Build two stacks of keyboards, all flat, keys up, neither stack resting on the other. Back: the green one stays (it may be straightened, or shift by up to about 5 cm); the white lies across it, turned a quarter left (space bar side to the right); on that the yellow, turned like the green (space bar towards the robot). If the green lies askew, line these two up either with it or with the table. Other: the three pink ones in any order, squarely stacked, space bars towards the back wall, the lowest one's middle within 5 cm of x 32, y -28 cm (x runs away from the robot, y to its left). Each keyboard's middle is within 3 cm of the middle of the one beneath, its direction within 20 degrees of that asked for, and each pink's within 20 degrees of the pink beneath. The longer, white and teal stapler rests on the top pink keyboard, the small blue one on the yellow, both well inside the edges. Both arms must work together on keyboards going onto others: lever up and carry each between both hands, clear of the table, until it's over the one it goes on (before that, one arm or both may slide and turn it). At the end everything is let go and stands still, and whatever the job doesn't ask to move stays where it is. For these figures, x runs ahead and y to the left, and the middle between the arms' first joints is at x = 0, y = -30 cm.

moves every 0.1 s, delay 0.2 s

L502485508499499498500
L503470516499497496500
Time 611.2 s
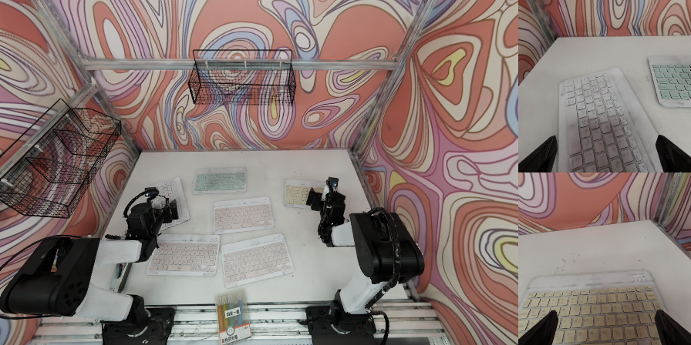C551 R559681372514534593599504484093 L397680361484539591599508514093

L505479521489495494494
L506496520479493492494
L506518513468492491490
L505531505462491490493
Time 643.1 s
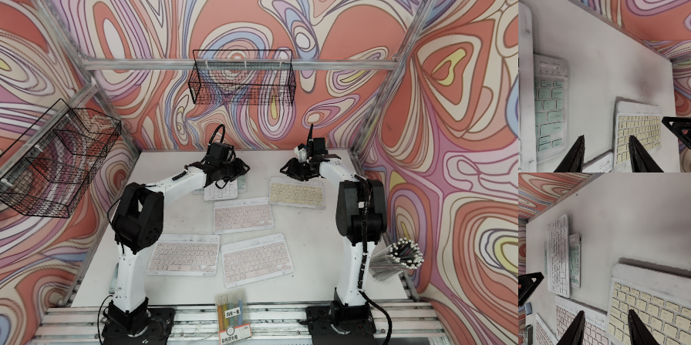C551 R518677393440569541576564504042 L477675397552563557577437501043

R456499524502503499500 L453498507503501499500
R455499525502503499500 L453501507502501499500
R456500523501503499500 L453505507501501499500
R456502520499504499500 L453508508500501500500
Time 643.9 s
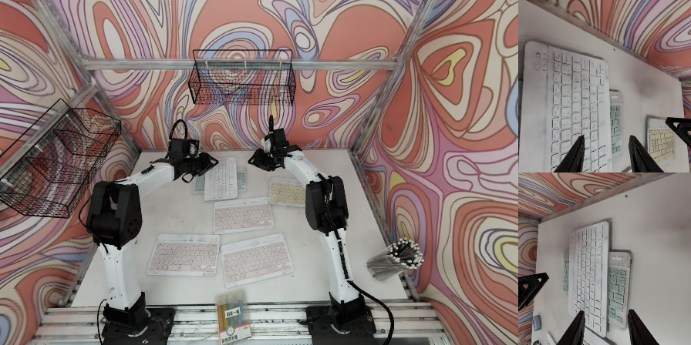C551 R484675404437566540575566510042 L442674406548562562577437504043

R471510520499515506500 L468529501496502500500
R488523518499513504500 L483548494493503499500
R501536515499510502500 L494560491492503499500
R509537513500508500500 L500560490493503499500
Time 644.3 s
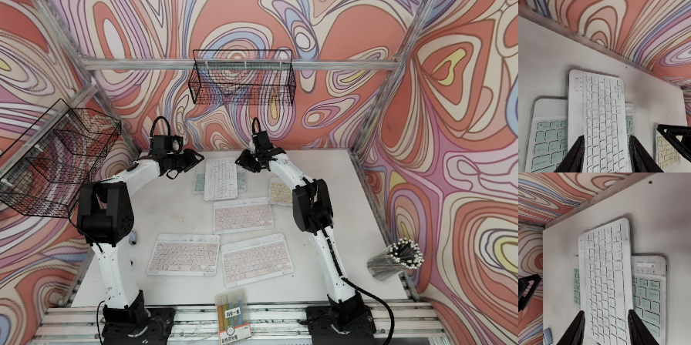C551 R470678406436565541572569501042 L428673409546560565578437504043

R510536511501506499500 L500553493495503499500
R511531513502506499500 L497542497497502499500
R512525514503506500500 L495535499
R516521515504506500500 L491534498
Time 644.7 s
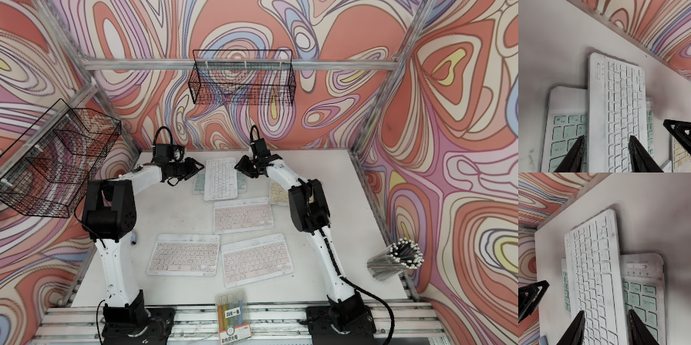C551 R470688405437566541572570497042 L427685407546564561578438507043

R519520515504505500500 L489535496
R523511514503505500500 L486528494498501498500
R525501513503504500500 L484519493497502498500
R523494511503503500500 L485512493498502499500
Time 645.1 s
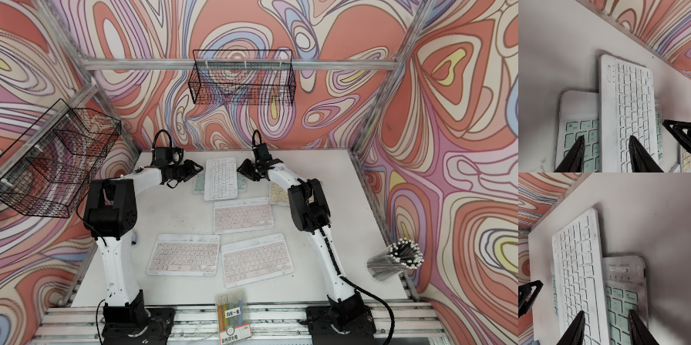C551 R472693406438566542572570496042 L424689408546564562578438506043

R522488509504503499500 L487507493498502499500
R520477508504503499500 L491498492497502499500
R516464507504502500500 L494488492497502498500
R513464506504502500500 L496487494498502498500
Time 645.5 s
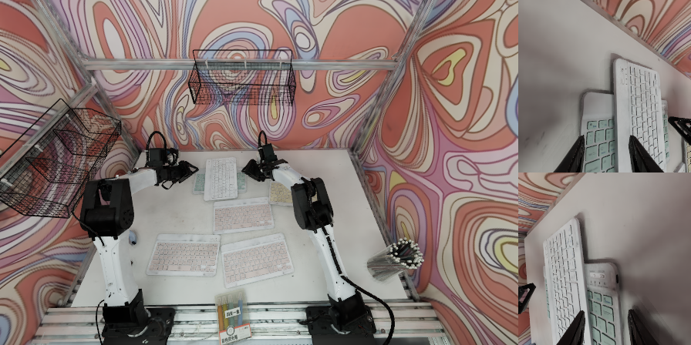C551 R478695408439567542572569495042 L418690407546564562578438506043

R510465508505502501500 L499486496
R507467509507502501500 L500489497
R505469510507502501500 L501494497
R505470510507502501500 L501496497
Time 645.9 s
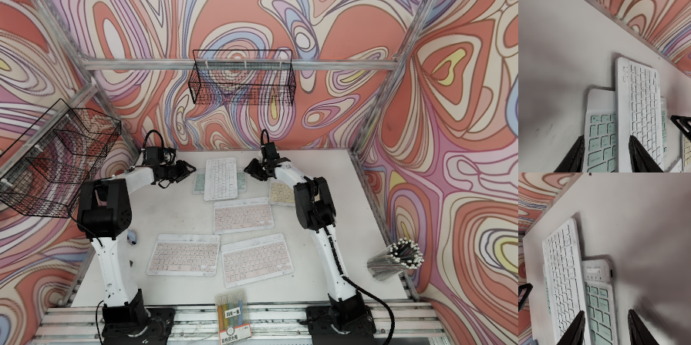C551 R480694407439568541572569493042 L417688406546565560578438507043

R505470510507502501500 L501495498
R505472510507502501500 L500495499
R505480509505502501500 L500496499
R503491507503502500500 L500497500
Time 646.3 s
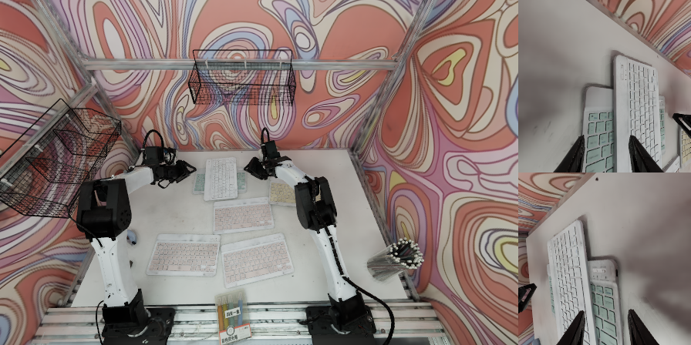C551 R480690407439567542572569494042 L417688406547565560577437507043

R501501504
R500506501
R499507500
R499506500
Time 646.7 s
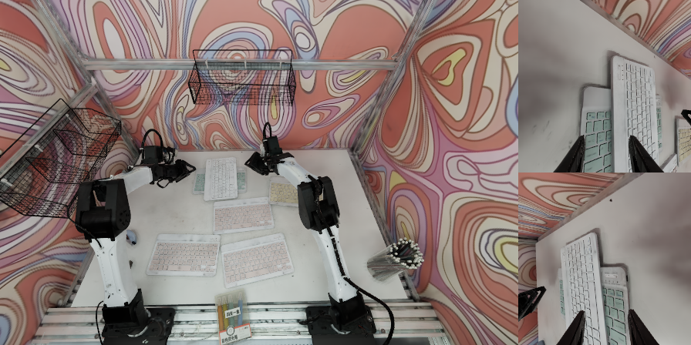C551 R482685410439565546572570496042 L417687406548564560577436506043

R498506499
R498506499
R499506499
R500506499
R500506499
R499506499
R511492496501500500500 L512487499502501500500
R522477493503501501500 L524474498504502500500
R541477484503501500500 L545473494503504500500
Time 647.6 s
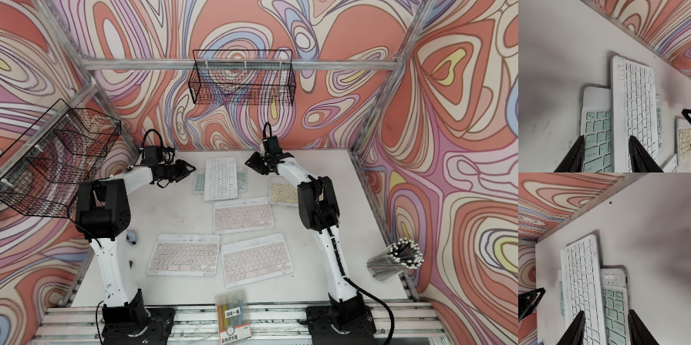C551 R482685410440565547572570496042 L417687406548564560577436506043

R556469482505501500500 L562479489500506500500
R564466483507501500500 L572496488497506500500
R564470482507500499500 L570511489494505500500
R560480478505498499500 L565516490492503500500
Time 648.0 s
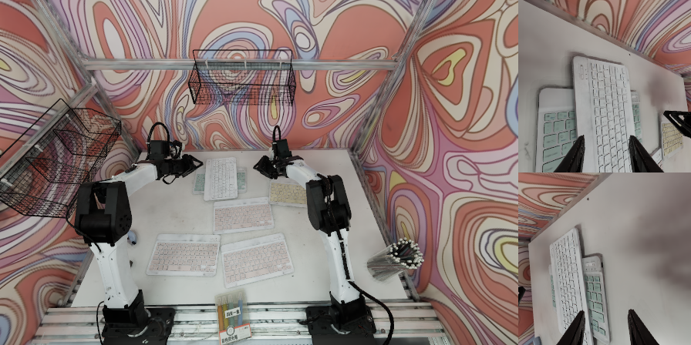C551 R495685404443567547573568492042 L431676405553560560577436497043

R557487474504497498500 L562517492492502501500
R557491472503497498500 L562518492492501501500
R558490472503497498500 L563525489491502501500
R558489472503497498500 L564529487490502502500
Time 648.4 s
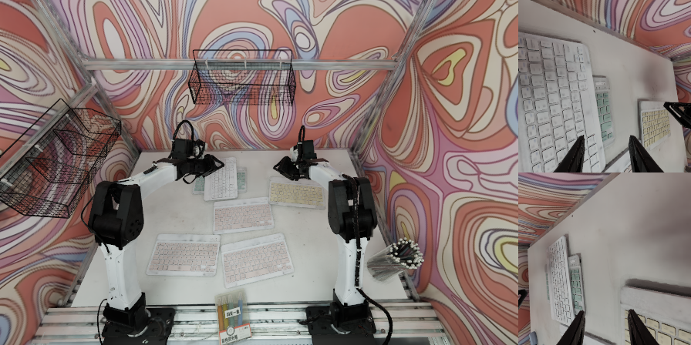C551 R516681399446567551574566491042 L455673401559561554576435491043

R558490470502496498500 L563529487491502502500
R557494467501496498500 L562527488491502502500
R556497465500496498500 L563527488491502503500
R554501464499496499500 L562528488491502503500
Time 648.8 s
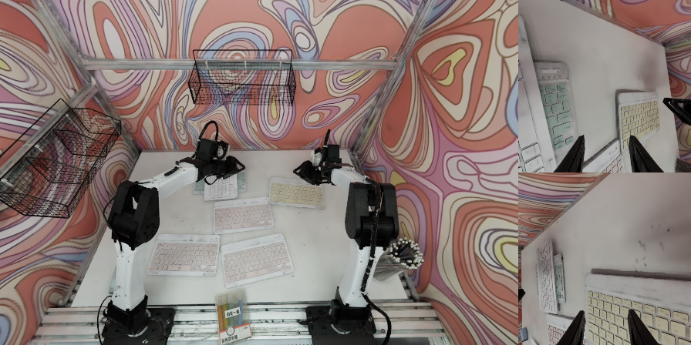C551 R538680393450568554576564490042 L478674396563562547574434487043

R553503463498496499500 L562530486491502503500
R543510467497495500500 L551534486491501504500
R533516469495495501500 L541536489491500504500
R512523476495494503500 L519552492491498506500
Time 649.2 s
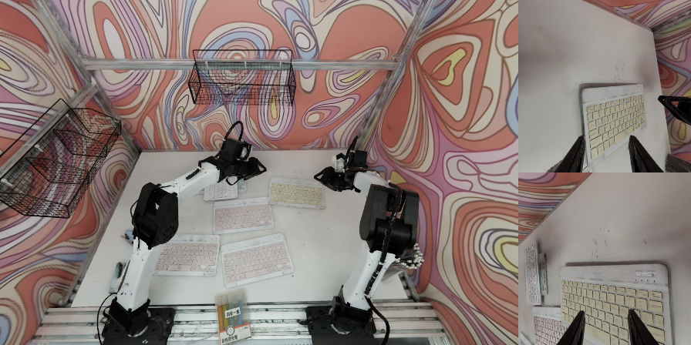C551 R559682386453570555578562488042 L500673392567562541572433482043

R498531481495494504500 L503565493490497507500
R490529484495495505500 L493562496491496507500
R489522486495496505500 L493552498493496506500
R491511490497497504500 L495539501495496504500
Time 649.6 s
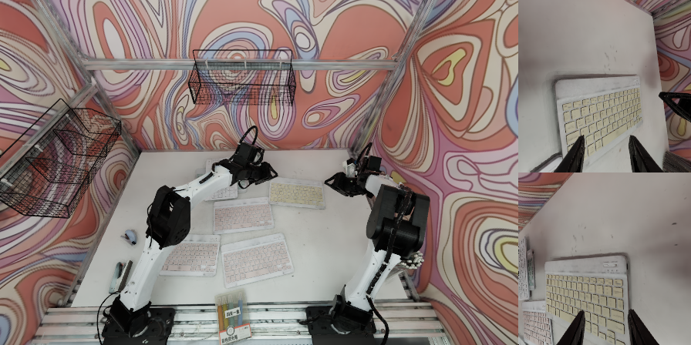C551 R568686381454571553579560488042 L509678389567565536573434483043

R492505493499497504500 L496530502497497503500
R492505492498497504500 L497529502497497503500
R492505492498497504500 L497530502497497503500
R492506492497498503500 L497528501497497503500
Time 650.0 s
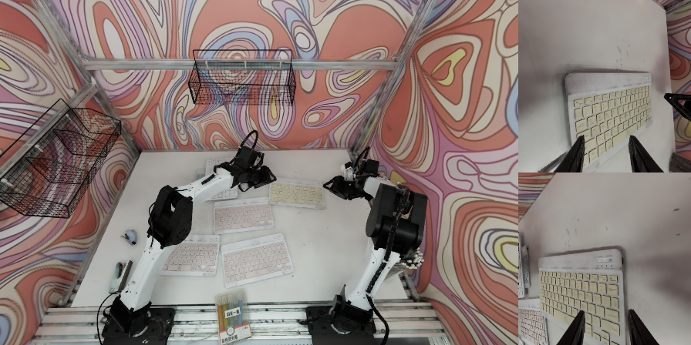C551 R567689380453571552579561488042 L508683388566567536574435485043

R494506492497499503500 L497522499497498502500
R496505494497499502500 L498510500
R497502497 L501498501
L502494502
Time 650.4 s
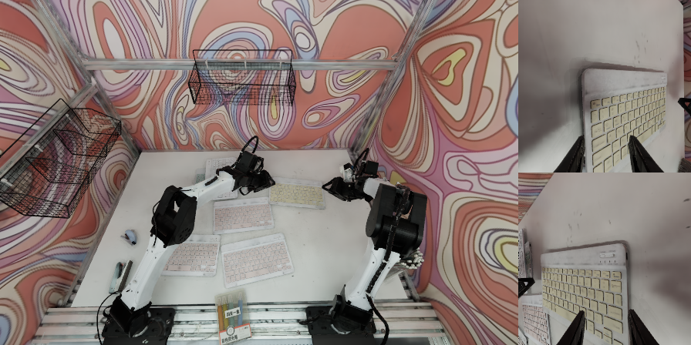C551 R566690379450571551577562489042 L507691388563570535577437489043

L501494501
R500498502 L501495500
R501498502 L501496500
R501498502 L500496500
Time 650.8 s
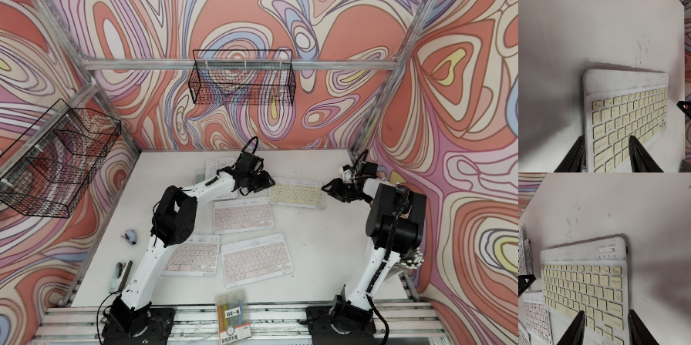C551 R565690378449571549577563488042 L507691388563570535576436489043

R501498502 L500496500
R501498502 L500496501
R501498503 L500496501
R501498502 L500496501
R501499502 L500496501
L500496501
L500497501
L500497501
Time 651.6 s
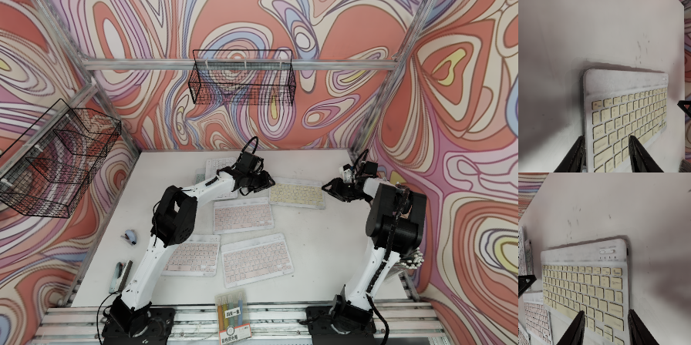C551 R565690378449571549577563489042 L507691388563570535576436489043

R502499508502498499500 L501487500502498499500
R504499515504496498500 L502478500504496497500
R502508509502496499500 L502497499502496499500
R498518497498497501500 L501515497500497500500
R495522491497498502500 L502523498
R495521492497499502500 L502528496
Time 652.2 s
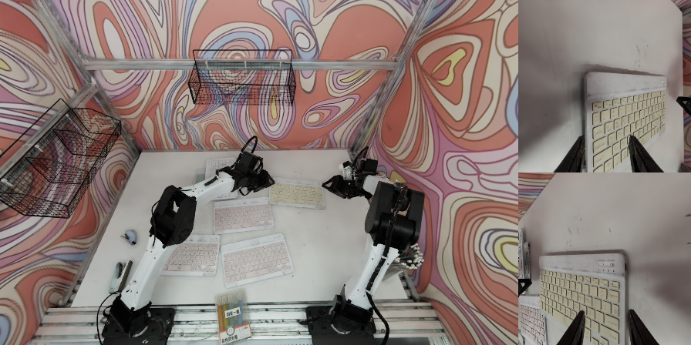C551 R566691382449570550578562492042 L507690389562569538576436491043

R495520493 L503530495
R496518496 L504536495
R494518497 L506542493497500502500
R492521496 L507544492496501502500
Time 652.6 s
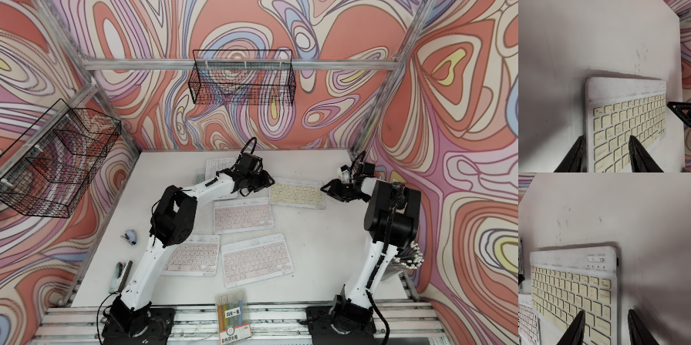C551 R566696381448571548578562492042 L507691390562567540576435490043

R488521494 L511537490496501502500
R485522492496501501500 L514528491497501501500
R484517491494501501500 L515522489496501502500
R483512489493502500500 L516516488496501503500
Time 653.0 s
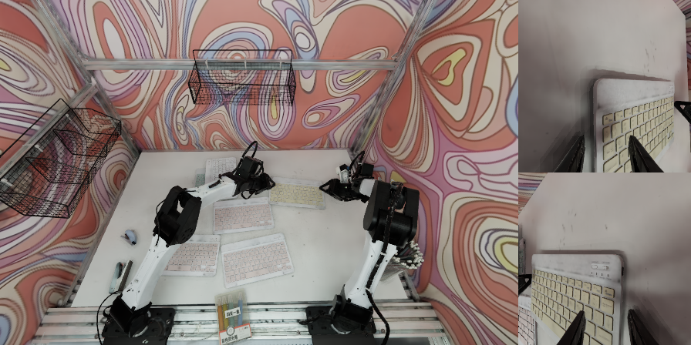C551 R564696383447568551578563497042 L508696391563566541575435490043

R483509487492502500500 L514511488495500503500
R483506486492502500500 L513507488495500503500
R481502486492501501500 L515502488496501501500
R481499486492501502500 L518499487497502500500
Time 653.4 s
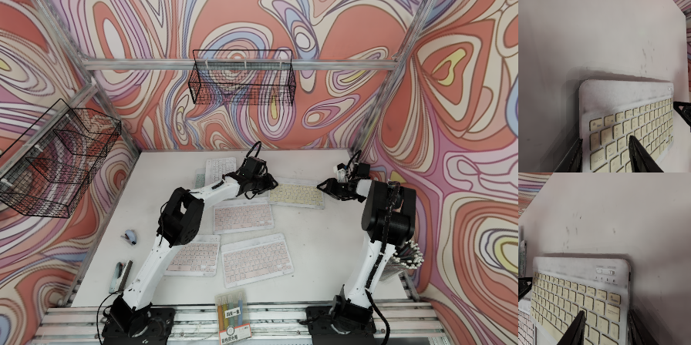C551 R562696384448568552578562497042 L511696391561568541577436491042

R483477491497500502500 L522472490501503497500
R485455497501500501500 L526446493504504493500
R486445496 L525439492505505493500
R485437498504498502500 L524438489504505493500
